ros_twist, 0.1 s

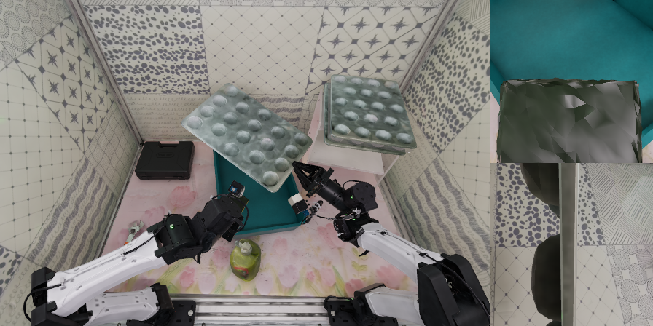R 326 -98 331, 58 78 25, -22 -15 97, 4. L 220 95 257, 73 -28 -63, -48 -86 -17, 51. Camera -119 55 884, 64 0 -77, 0 -100 0

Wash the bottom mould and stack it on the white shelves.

right_twist: {linear: {x: 0.016, y: 0.013, z: 0.090}, angular: {x: 0.01, y: -0.12, z: -0.13}}
right_gripper: {position: 0.000}
left_twist: {linear: {x: 0.043, y: -0.012, z: -0.038}, angular: {x: 0.06, y: 0.08, z: 0.05}}
left_gripper: {position: 0.047}
